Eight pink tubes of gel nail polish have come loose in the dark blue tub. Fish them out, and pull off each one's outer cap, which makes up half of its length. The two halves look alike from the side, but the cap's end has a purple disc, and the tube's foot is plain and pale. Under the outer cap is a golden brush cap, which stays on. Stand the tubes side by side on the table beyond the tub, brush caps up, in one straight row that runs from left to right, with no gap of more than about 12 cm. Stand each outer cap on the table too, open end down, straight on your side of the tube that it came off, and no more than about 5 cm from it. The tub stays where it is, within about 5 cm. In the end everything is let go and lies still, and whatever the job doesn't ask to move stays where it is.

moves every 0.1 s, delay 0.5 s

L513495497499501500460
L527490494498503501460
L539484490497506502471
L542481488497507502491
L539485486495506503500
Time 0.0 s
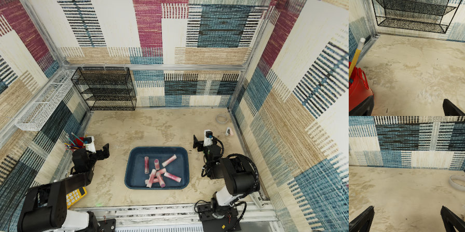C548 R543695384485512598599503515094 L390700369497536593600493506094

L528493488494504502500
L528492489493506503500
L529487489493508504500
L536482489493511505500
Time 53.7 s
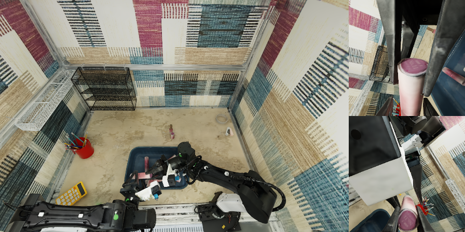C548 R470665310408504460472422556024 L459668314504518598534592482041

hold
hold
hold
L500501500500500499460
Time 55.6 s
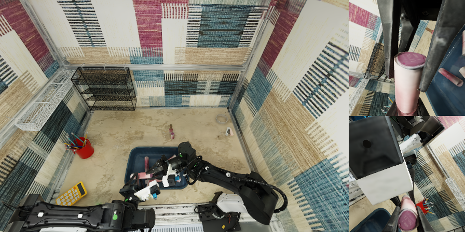C548 R471664310408505462472423557024 L459670314505521598542588479024

R511509503497499496490 L489502501
R511507502497499497490 L491501501
R511506502497499497490 L493501501
R509505501497499497490 L496501501
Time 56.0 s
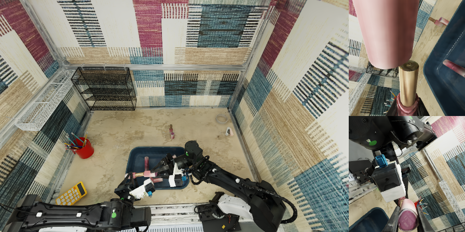C548 R477658310408502462476418553024 L451673315498521598536591481024

R507506500497498497490
R505506499497498497490
R504505499497499498490
R503504500497499498490
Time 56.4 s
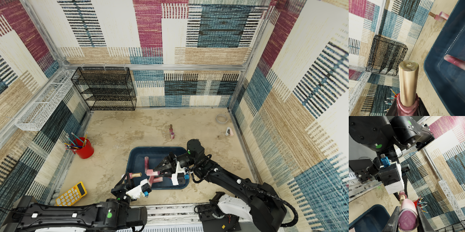C548 R479659311408503462476419553024 L447674315498522598536591481024

R503504500497500498490
R502504500497500498490
R502504499497500498490
R501503499
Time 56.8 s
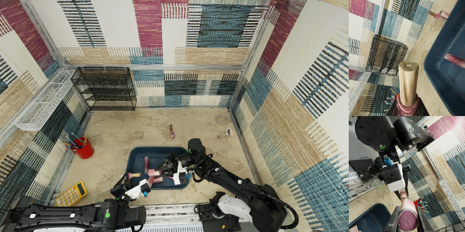C548 R480659311408503461475419553024 L447674315498521598535591481024

R501503499
R500503500
R500503500
R500503500
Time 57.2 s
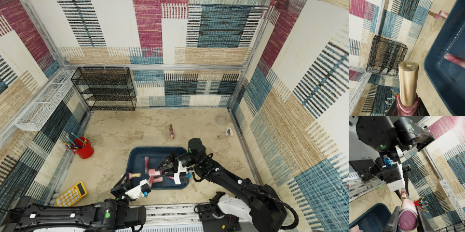C548 R481660311408503461474420554024 L447674315498521598534592480024

R500502500
R500502500
R500502500
R500502500
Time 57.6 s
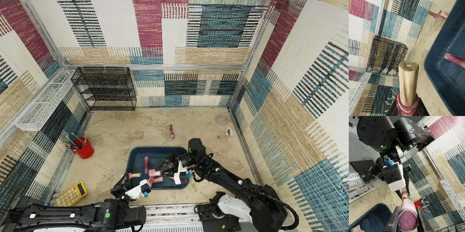C548 R481660311408503461474420555024 L447674315498521598534592480024

hold
hold
hold
hold
R505503508496506498490 L501500505498500498490
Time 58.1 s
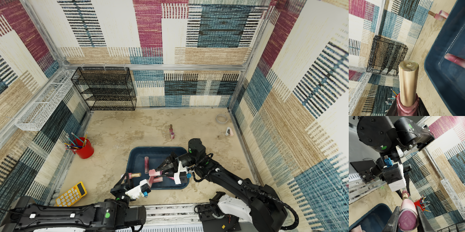C548 R481660311408503461473421555024 L447674315498521598534592481024

R510506516492513496490 L502501510496501496490
R515508523488518495490 L504503520492504491490
R515507525486520494490 L511505525488507488490
R515507526484521494490 L519505533484512485490
R514509527483522493490 L528504537482517482490
R515510528483523493490 L532505540482521481490
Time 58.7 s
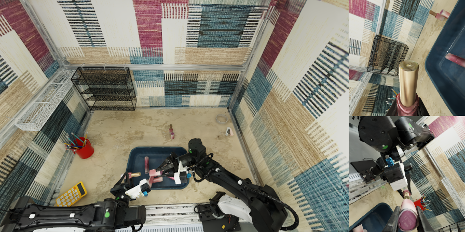C548 R483661313407504464474423559024 L445674317496521598536592482024

R515511529482523492490 L536503540482524479490
R516513529482523492490 L540500540484526478490
R516514528482522492490 L544495541485527476490
R511511520486516494490 L542490528491525480490
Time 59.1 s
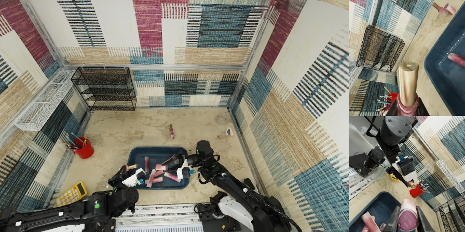C548 R489663320401505484484433573024 L442676328496534594547584472024

R511510520487516495490 L543487528492525479490
R512508521487517495490 L542487531493525479490
R511505519491515496490 L536485529495521481490
R512504519491515495490 L536486532495522481490
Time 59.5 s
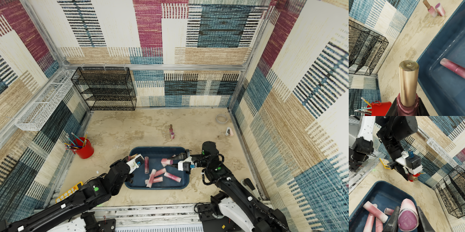C548 R494666328401511506499446584024 L442682341510553585556568452024

R513503521490516495490 L538486533495524480490
R512499520492515496490 L537484532497522481490
R512496521493516496490 L536486534498521481490
R512495521493516496490 L538486533498523480490
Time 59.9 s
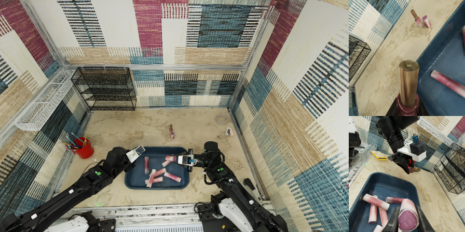C548 R498670333403518519510458590024 L446685351526561575558552438024

R512494520493515496490 L537485533499522481490
R513495521493516496490 L535487536500521481490
R513496522492516496490 L536488535500522480490
R513498522493516496490 L536488534501522480490
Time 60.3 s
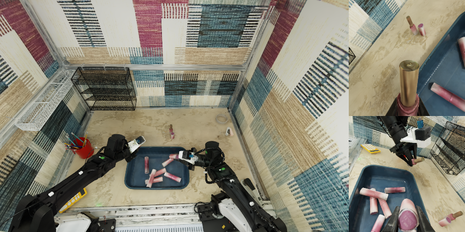C548 R501674338408526529521468593024 L450687361542564565557537427024

R513498523492516496490 L535490536501522480490
R514498523492516495490 L536491534501522480490
R513497523493516496490 L536490533502522480490
R514497523493516495490 L535492533502522479490
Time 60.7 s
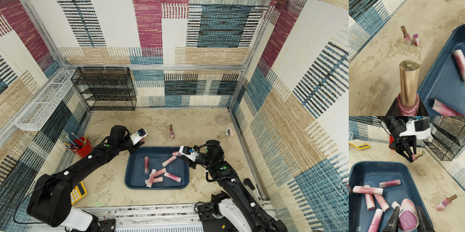C548 R505675342414533540533476591024 L457689372558562554551524418024

R514498523492517495490 L533494532502521479490
R514496522493516496490 L532494530502520479490
R514496523493516496490 L531499528501520479490
R515497522493516496490 L532502526501520478490
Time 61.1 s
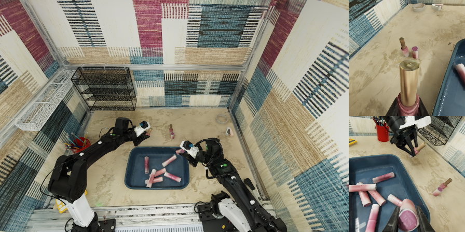C548 R509678348423542548545484588024 L463692385572555543544513411024

R514496523493516495490 L531504525501519478490
R515496523493517495490 L530512517501518479490
R515496523493517495490 L529518511501517481490
R514497522493516495490 L527519506502515483490
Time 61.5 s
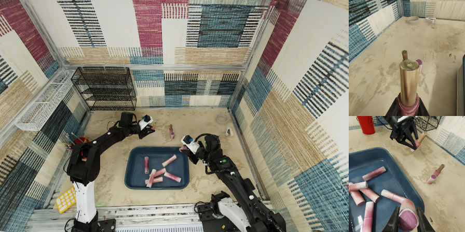C548 R513680352433551553557491581024 L470696397583545533534505406024

R516498524492517495490 L526522501503514485490
R517498525492519494490 L524523497504512487490
R514497522494516495490 L523514494505512489490
R515498522493517495490 L521512492506511491490
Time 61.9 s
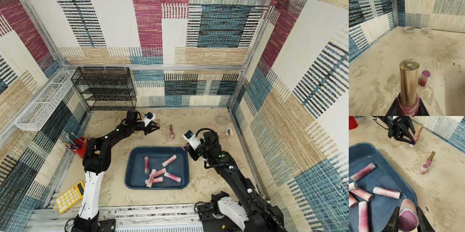C548 R517682358444561557569496572024 L477704406592532524526498403024

R515498522493517495490 L519509492506511492490
R514496521494515496490 L516507492506510493490
R514496519494514496490 L514508491505510494490
R513496517495513496490 L513507490504509495490
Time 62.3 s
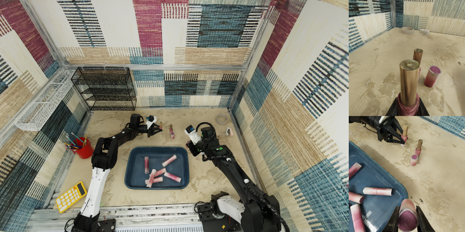C548 R521684363457570557580499561024 L480716409595525521523494403024

R510496517496511496490 L512510489503509496490
R509496514497509497490 L512511489502509496490
R506494511499506498490 L512511488501508496490
R504493509501504498490 L511511488500508497490
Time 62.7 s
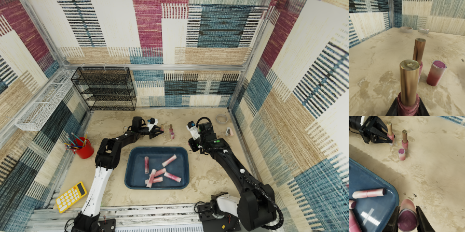C548 R525686368468577555587501549024 L482719410596521520521496402024

R502491508502502499490 L511511487499508497540
R500491508503501499490 L511511487499508497540
R499491509503501499490 L511511487500508497537
R499490509503501499490 L510508489500507498507
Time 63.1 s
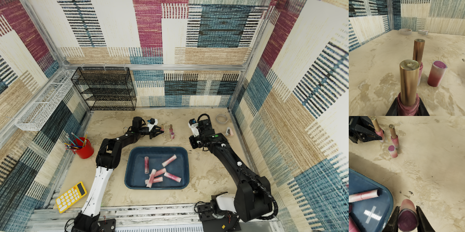C548 R527688370475581552591502541024 L482719410596519519520499402024

R499492508503500500490 L507503492500505498500
R500495504 L504503494499503499500
R500499502 L501503497
L499504498
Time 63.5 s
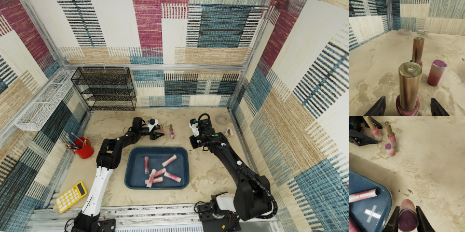C548 R528687370476582552592502539024 L483721409597518517518498402065

L497502501
L495500503
L494499505
L492497507
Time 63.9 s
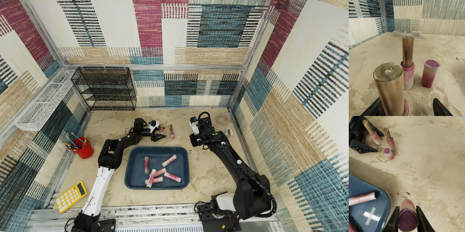C548 R528686372477581554592501538024 L485721407598516513513499401068

L492497507
L492498505
L493498504
L494498504
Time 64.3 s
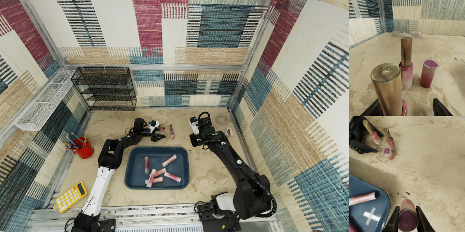C548 R528686372477581554592501538024 L485721407598516512512499401068

L493498504
L493498504
L494498504
L494498504
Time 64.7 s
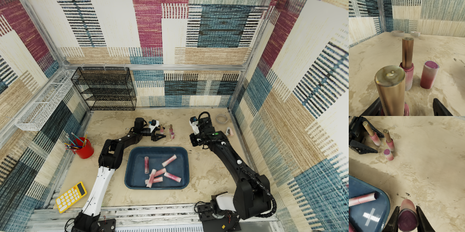C548 R528685372477580555592500538024 L486721407598516511512497401068

L496498504
L498498503
L500498502
L500498501
L500498501
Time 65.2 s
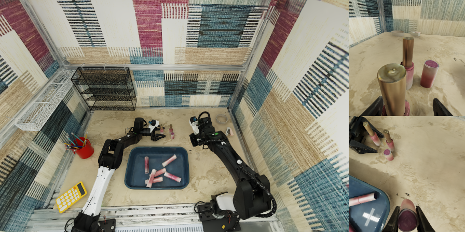C548 R528685372477580555592500539024 L485721408598516511512498401068

L500498501
L500498501
L501498501
L500498501
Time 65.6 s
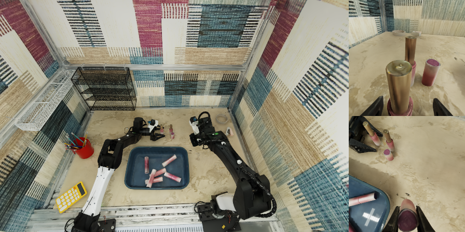C548 R528685372477580555592500539024 L484721408598517512513498401068

L500498501
L501498500
L501498500
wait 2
L501498500
R488501504 L489494500
R476501510 L476489500
R465500516 L471476500500500501500
R458494521503501501490 L469464499502500501500
R457490524504503502490 L475451497504502501500
R470489519504504502490 L488455494506504500500
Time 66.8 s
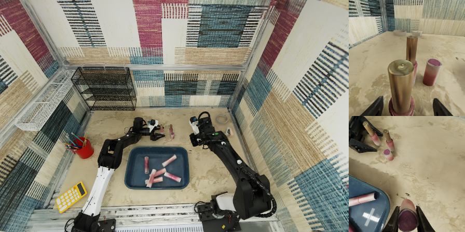C548 R528686372477581554592500539024 L484721408598517513513498401068

R471491518504504502490 L494452492507504500500
R469492518503504502490 L497453490507504500500
R460492521503503502490 L494448490506503501500
R468493517503503502490 L496456492506503500500
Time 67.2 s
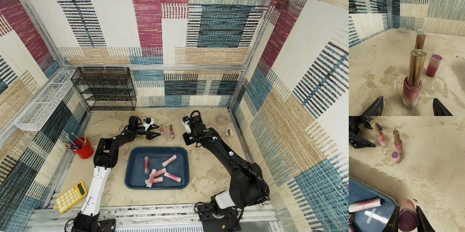C548 R516688377477582552591500542024 L473717411596521517519494402068

R469493516503504502490 L490458486508501502500
R468494517503504502490 L483461482509500503500
R459494521503503502490 L477460477509498505500
R469496515502502501490 L482464485510499504500
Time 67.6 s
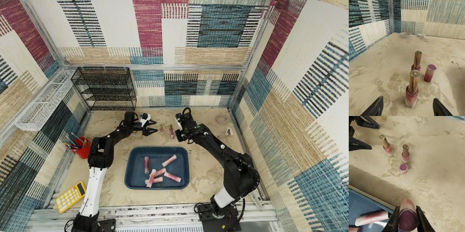C548 R506688382477582553591499541024 L471705410596522517518497402068

R473503515501503501490 L481470481511498505477
R475509517501503501490 L479479475511498506477
R469514521501503501490 L474485467509498507487
R474512514 L479483478510499505500
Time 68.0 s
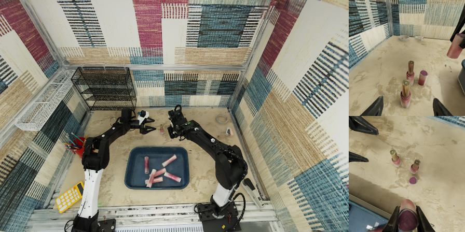C548 R495688388477581554591499540024 L467696405595525518519500402068

R480515513 L478481479512499505500
R486517513503502502490 L477485475512498506500
R486522518503502502490 L473489466511498507500
R488518514503502502490 L479487476511499505500
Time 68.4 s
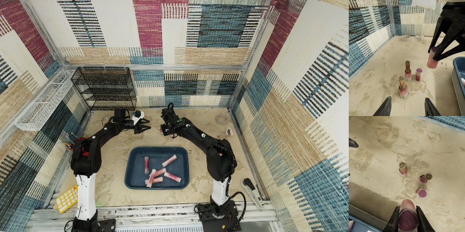C548 R488692393477581554592499540024 L460690397593529523522506403045

R491519512502502502490 L479484478512499505500
R493518511503502502490 L478487475512499506500
R493523511502502502490 L474490467511498507500
R496523507 L480489476510499505500
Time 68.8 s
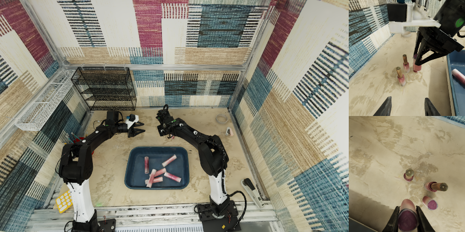C548 R483700397477581554592499540024 L452688389590534529526513404045

R498525504 L480487477511499506500
R498522502 L479490474511499506500
R498522502 L474493466510498507500
R499519501 L479491475509499505500
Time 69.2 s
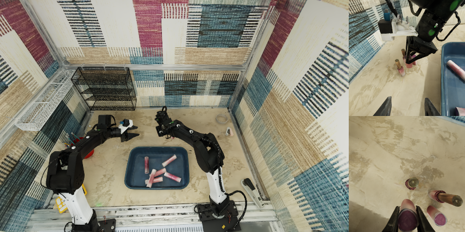C548 R480705400476580556592500540024 L444685381586537534528521406045

R500518500 L480490476509500506500
R500516500 L480492474509500506500
R500516500 L475495466508499507500
R500514500 L482494474508500506500
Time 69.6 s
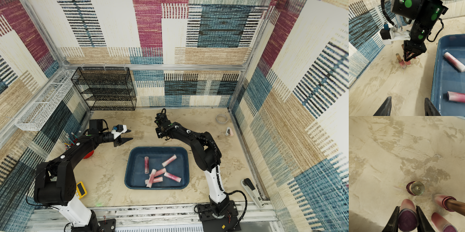C548 R480711401476580556592500540024 L436683373582539541531529409045

R501512499 L482493474508500506500
R501509499 L481495471508500506500
R501507499 L483498473506500505500
R501508498499501499514 L485495476506500504500
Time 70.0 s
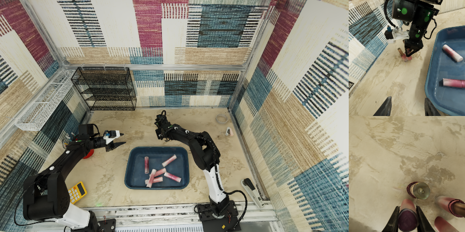C548 R479714402476579556592500540024 L428681366578542547533537413045

R502508498499501499513 L490496479506502504500
R503493494499500499512 L495499484504502502500
R505477491499499499500 L499498489503503500500
R505462487500497498500 L504498494503504499500
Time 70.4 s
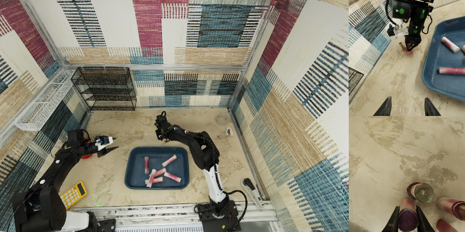C548 R479716402476579556592500540024 L420679358573543553534545417045

R505447483501494497500 L504498496502503499500
R504434483503492498500 L503497497502503498500
R502439487504492499500 L503497497502503498500
R498444481503486496500 L503497497502503498500
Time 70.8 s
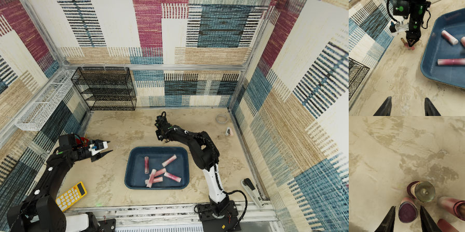C548 R480717401477580555592499540035 L416678354570545555533549419045

R496451472502480493500 L503497498502502498500
R495457464501474491500 L503498499
R493459461502471490500 L501499499
R492463462503470490500 L500498501
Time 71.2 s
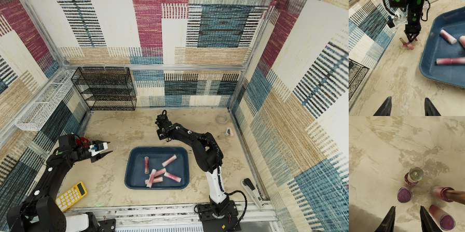C548 R483707397478581554591497542035 L416678353571545555531549419045

R493470463503469490500 L500497501
R493476463502469490500 L500498501
R494480462501469489500
R494483461501469489500
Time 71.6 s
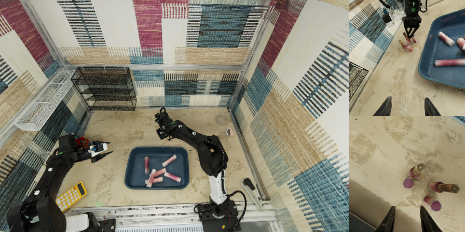C548 R482699390475583549581490558035 L417678353573543554531549419045

R495485461501469489500
R495484461502469490500
R496484461502469490500
R496486461501469490500
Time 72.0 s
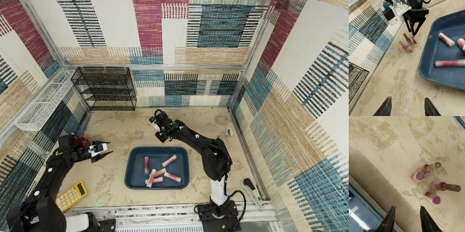C548 R480695382472586543562481576035 L417677353573542554531551419045

R497488460500469489500
R498489460500469489500
R498487461501469489500
R497485462501469490500
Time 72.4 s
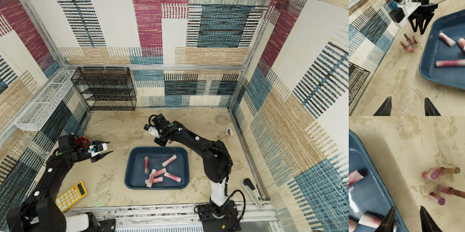C548 R478695374472589536536475590035 L417677353573542554531551420045

R497483462501469491500
R497481463501469491500
R497480464501469491500
R497481464501470491500
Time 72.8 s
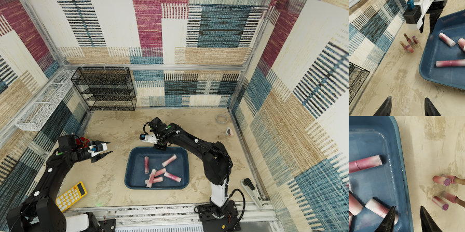C548 R477696364474593528508473596035 L417677353573542554531550419045

R498483464501470490500
R500486465500470489500
R501488466500470488500
R502492467500471488500
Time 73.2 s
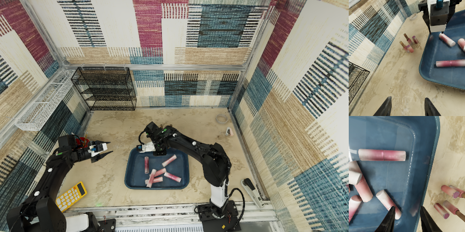C548 R475697355478595521478474594035 L417677353573542554531550419045

R503497467500471486500
R504501468500470485500
R504501469500470485500
R505502471500471486500
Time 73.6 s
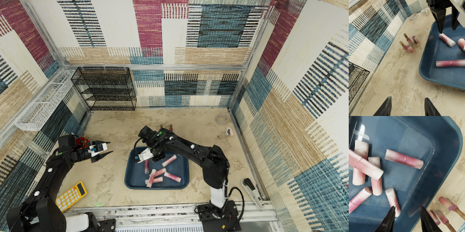C548 R472694346481597517451476584035 L417677353573542554531550419045

R505502473499471486500
R506505477499472486500
R506507481499474487500
R507507484499478488500
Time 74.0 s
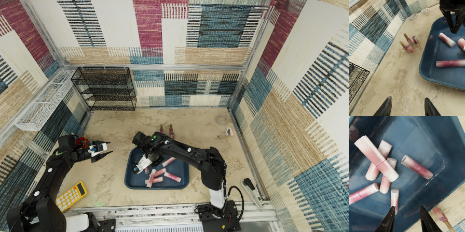C548 R470695338488598514428482567035 L417677353573542554531550419045

R508505488499482490500
R508504491499485491500
R509504493499487492500
R508505493499488493500
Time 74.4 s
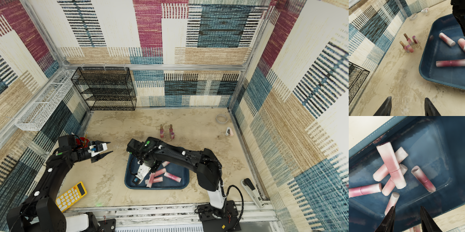C548 R469698332494599512412489547035 L417677353572542554531550419045

R508506492499489493500
R508506491498490493500
R509505491498492493500
R509503492498494494500
